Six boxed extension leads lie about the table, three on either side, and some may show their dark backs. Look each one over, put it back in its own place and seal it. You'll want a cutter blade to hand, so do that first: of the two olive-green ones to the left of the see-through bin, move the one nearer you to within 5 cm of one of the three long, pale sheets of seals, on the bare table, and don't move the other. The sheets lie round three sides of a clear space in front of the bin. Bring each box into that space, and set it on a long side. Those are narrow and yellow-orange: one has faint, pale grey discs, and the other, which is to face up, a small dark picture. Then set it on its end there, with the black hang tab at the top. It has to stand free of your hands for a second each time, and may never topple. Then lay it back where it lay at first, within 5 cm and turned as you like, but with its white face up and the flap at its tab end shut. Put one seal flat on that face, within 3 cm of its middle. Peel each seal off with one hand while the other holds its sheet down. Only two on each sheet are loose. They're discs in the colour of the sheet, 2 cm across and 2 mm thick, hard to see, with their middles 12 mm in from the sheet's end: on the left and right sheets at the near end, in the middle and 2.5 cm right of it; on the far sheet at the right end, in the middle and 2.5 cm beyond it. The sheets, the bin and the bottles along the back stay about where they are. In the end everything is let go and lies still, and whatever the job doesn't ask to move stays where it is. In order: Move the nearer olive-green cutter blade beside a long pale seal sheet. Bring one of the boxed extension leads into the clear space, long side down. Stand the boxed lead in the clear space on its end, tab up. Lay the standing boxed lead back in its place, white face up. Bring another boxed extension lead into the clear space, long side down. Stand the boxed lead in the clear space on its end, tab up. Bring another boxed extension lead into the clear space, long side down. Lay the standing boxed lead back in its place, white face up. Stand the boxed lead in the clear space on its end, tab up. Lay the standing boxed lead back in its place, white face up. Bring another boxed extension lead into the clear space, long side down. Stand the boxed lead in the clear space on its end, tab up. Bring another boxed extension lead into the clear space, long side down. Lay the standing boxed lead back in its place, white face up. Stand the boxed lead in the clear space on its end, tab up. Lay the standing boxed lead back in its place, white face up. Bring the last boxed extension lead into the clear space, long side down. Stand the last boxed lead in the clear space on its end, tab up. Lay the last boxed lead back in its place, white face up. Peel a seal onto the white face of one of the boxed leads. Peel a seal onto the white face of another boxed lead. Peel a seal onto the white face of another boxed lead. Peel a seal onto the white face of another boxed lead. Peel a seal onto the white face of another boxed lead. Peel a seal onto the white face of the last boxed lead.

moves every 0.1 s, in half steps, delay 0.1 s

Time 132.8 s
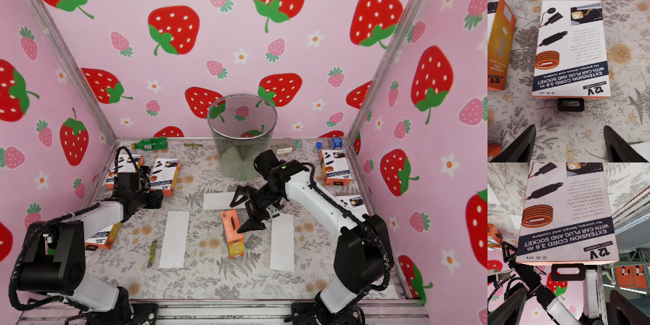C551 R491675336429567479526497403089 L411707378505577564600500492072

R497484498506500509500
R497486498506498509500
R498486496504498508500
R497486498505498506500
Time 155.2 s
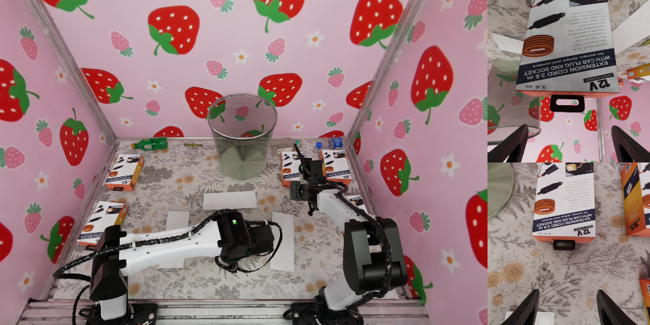C551 R553702378502582558600500495061 L475673333468566568410500457089

L499498504504504505500
L499500504
hold
hold
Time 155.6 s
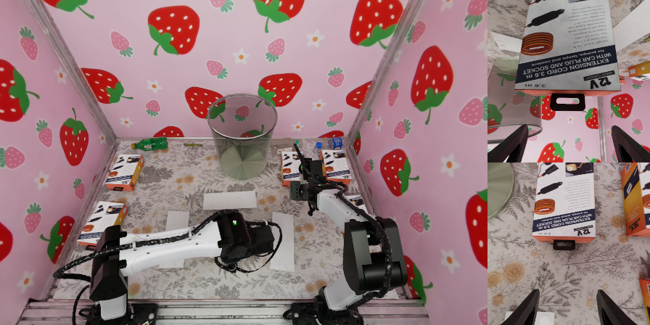C551 R553702378502582558600500495061 L475672333468565569409499458089

hold
hold
hold
L500508503
L502514507
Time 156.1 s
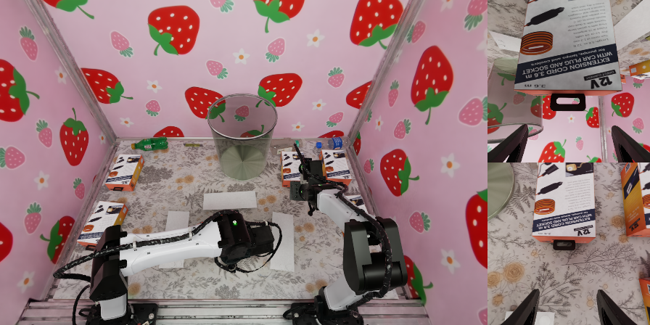C551 R553702378502582558600500495061 L475672333468564570409499459089

L503524512501500496476
L505530516502500494476
L505530516501500496487
L503522520502498494500
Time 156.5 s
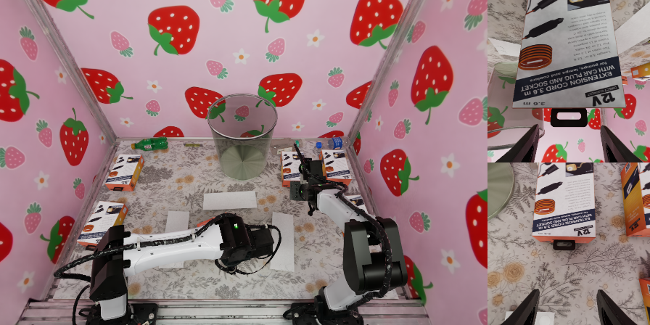C551 R553702378502582558600500495061 L475677334468564570408498460065

L498514519502498494500
L492512514500496497500
L493504510
L496496509
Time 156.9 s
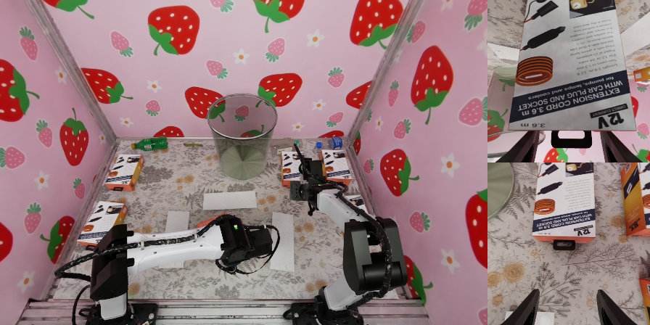C551 R553702378502582558600500495061 L475680335469564570408498461065

L494496508
L494496508
L494496508
L494496508
L495496506
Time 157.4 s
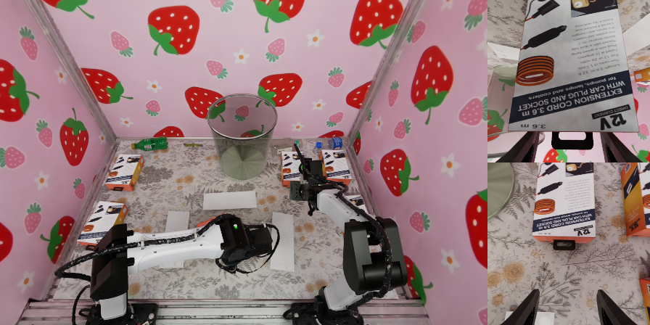C551 R553702378502582558600500495061 L475681335469564570408499460065

L497496500
L500496500
L501496498
L501496498
L501496498
L501496498
L501496498
L501496498
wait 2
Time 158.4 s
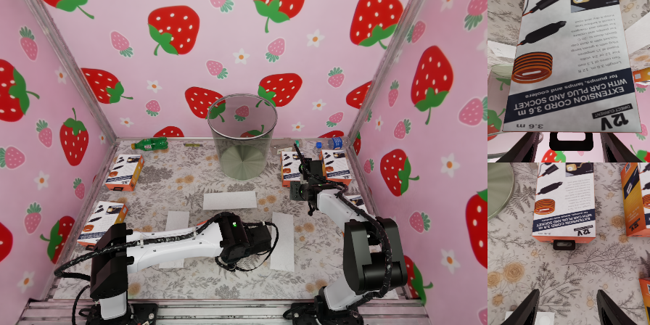C551 R553702378502582558600500495061 L475680336468564570409499459065

hold
hold
L501498498500500500461
L501498498500500500461
L500486500501500498480
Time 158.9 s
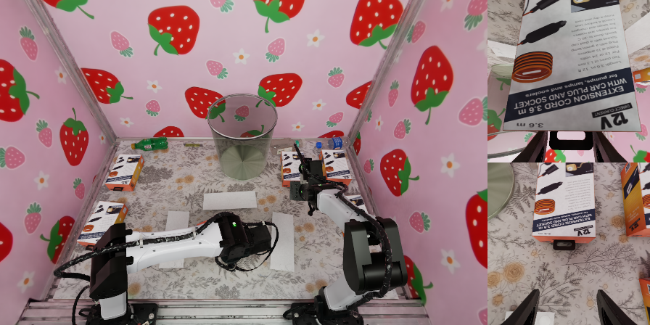C551 R553702378502582558600500495061 L475680336468565570409499459043

L498476499502500497489
L492460507506494485489
L484448511509486474489
L471442526511470456490
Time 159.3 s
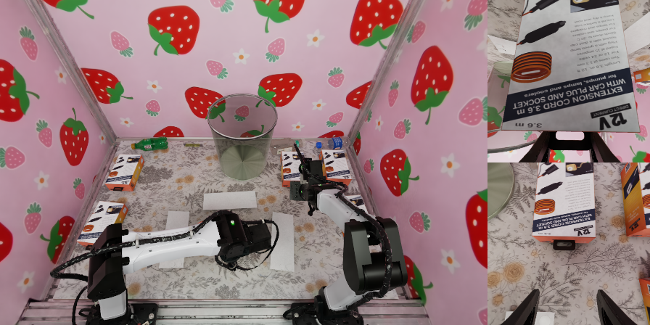C551 R553702378502582558600500495061 L475677336470565570409503459039

L463442540514458441490
L456454549514448431490
L458466553515446424490
L464488555512444421490
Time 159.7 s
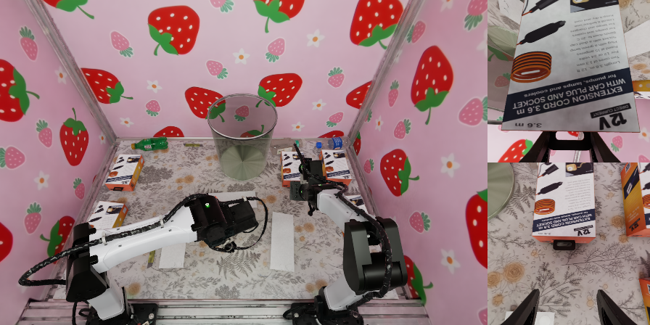C551 R553702378502582558600500495061 L467667342474569568424529442039

L467508558509444422490
L472526561507444420490
L475536564508444419490
L475542566510442420490
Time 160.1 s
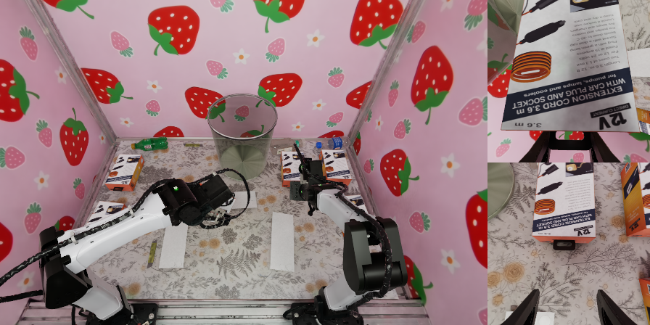C551 R553702378502582558600500495061 L457667350479574564459552426039

L476544569513442420490
L474546571514440421490
L472548571514438421490
L474544575516440419490
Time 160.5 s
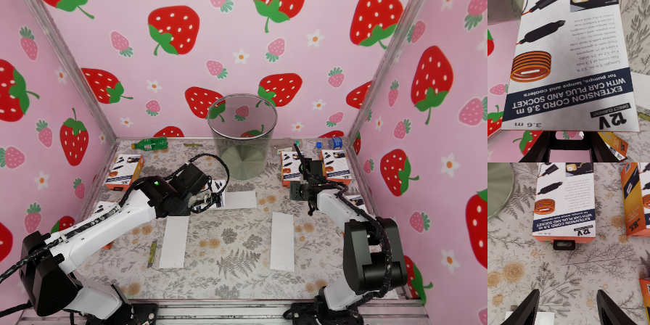C551 R553702378502582558600500495061 L446675358483579559502560420039

L475540576518440419490
L474536578520442417490
L474532581522444417490
L469530584525444416490
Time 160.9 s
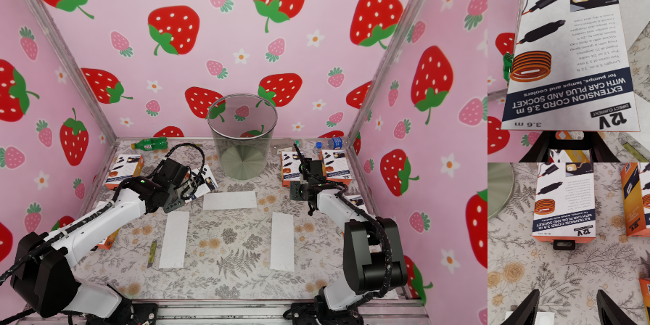C551 R553702378502582558600500495061 L436684366490582556546554429039

L467528588528444416490
L462530587528444416490
L460532590528444419490
L456546585524446425490
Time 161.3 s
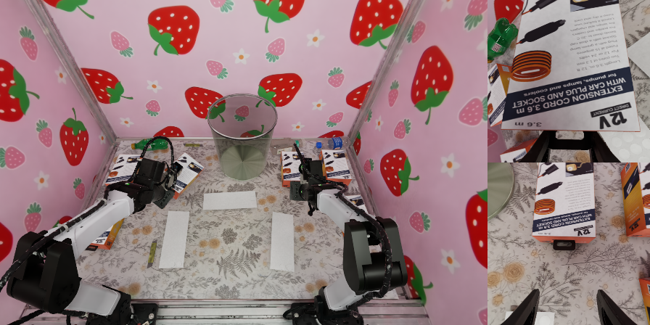C551 R553702378502582558600500495061 L425692374498581559581535454039

L453560580516448432490
L458564563512456444490
L462560551509462454490
L477542540510474470490
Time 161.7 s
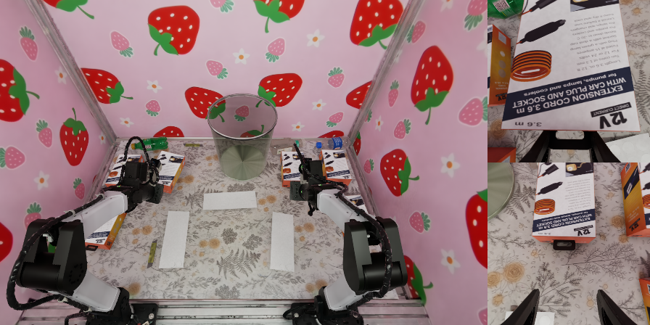C551 R553702378502582558600500495061 L414702380502580560598511481039

L488528533510484480490
L498514529511492486490
L502508524512496491490
L503510522510498493490
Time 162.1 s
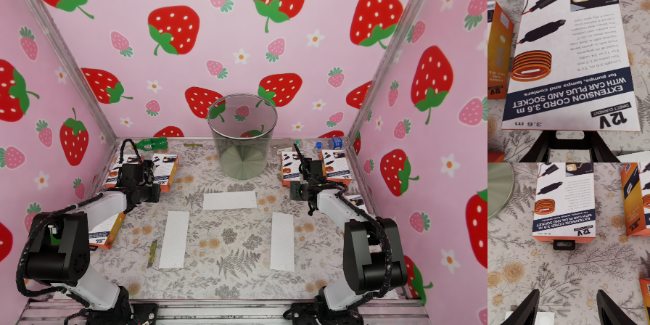C551 R553702378502582558600500495061 L411706382503580560600503491039

L503510520509500494490
L503510520508500496490
L504512518508500496490
L502508517508500496490
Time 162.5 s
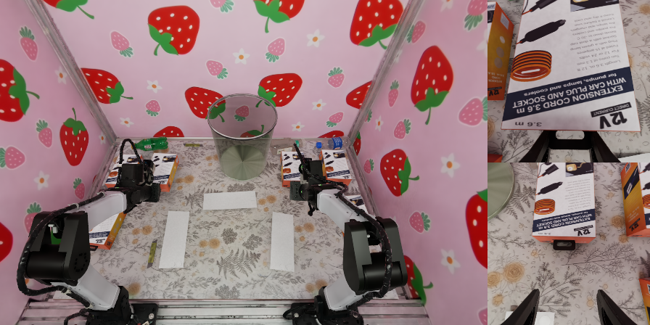C551 R553702378502582558600500495061 L412707383504579561600501492039

L501500516510500497490
L500490517511500498490
L501486516508500499490
L501492508
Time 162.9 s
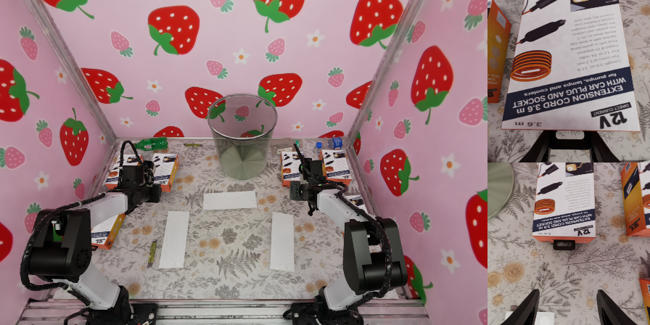C551 R553702378502582558600500495061 L412708384505578563600500492039

hold
hold
hold
hold
R490502503502500501480 L500508500496500502490
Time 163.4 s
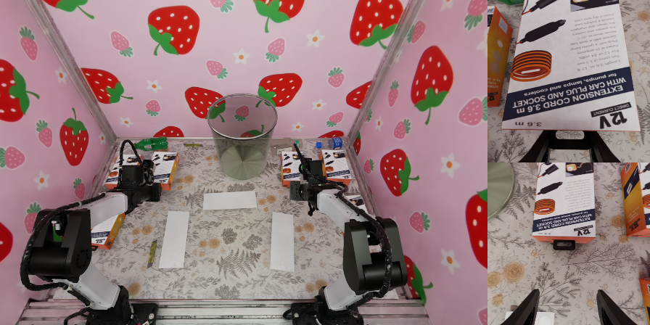C551 R553702378502582558600500495061 L412708385505577564600500492039

R481504506503500500480 L500516500493500502490
R448508516509500502489 L500534497486500502490
R422512527513504502500 L500542497480500503490
R390516537519506504500 L500542500480500503490
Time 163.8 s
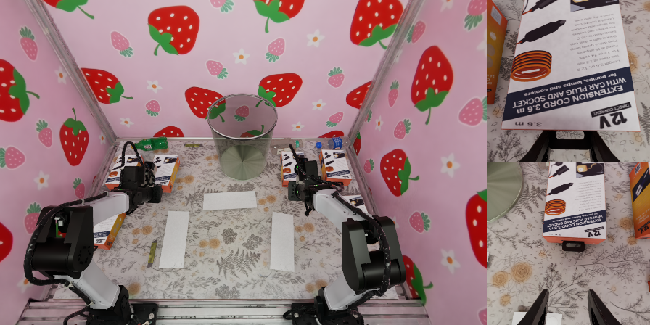C551 R548702379500581559600501498042 L412712384505580560600500492039

R372516544525508506500 L500536500482500504490
R362520541525506506500 L498528499485500504525
R359516542527504508500 L498532493483500502525
R383520532521502506500 L498528489485500504517
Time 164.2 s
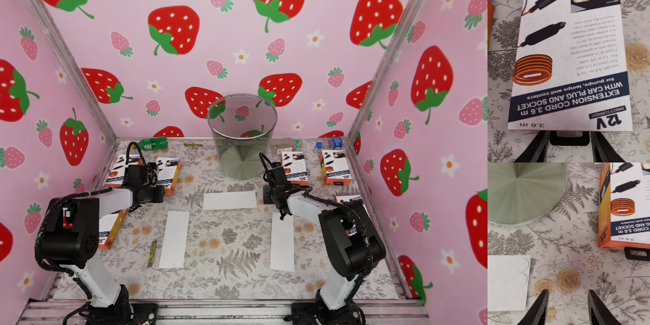C551 R524710381496578563600502504042 L412716386505583556600499492053

R410526520515502504500 L498518489488500503500
R453528512508504499500 L498508486488500503500
R481528508505506496500 L499504482488500503500
R500518510502508497500 L499496472486500502500
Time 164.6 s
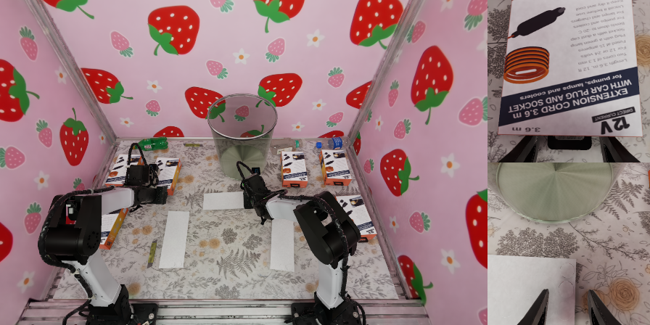C551 R509717382493576564600502509042 L412719385505585553600499492062

R504510511504508498500 L498488463485500504500
R504502511504508498500 L499468462488500503500
R504496511506506499500 L499444464495500504500
R504494511506506499500 L517428470503504502480
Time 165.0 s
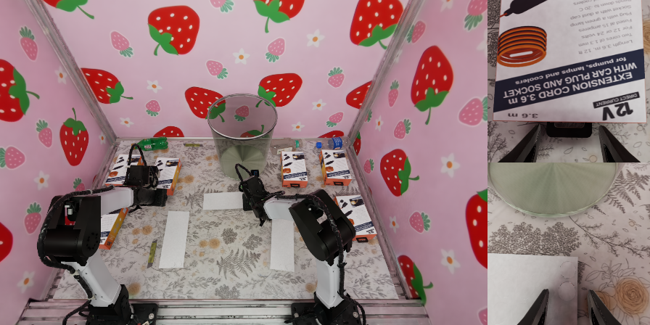C551 R509720382494577563600501508042 L412718382505587549600499492062

R503494510506506499500 L538428473508506503480
R503494510506506499500 L581444476509518502490
R503494510506506499500 L619460474507526500500
R503496510 L648482479504536501500
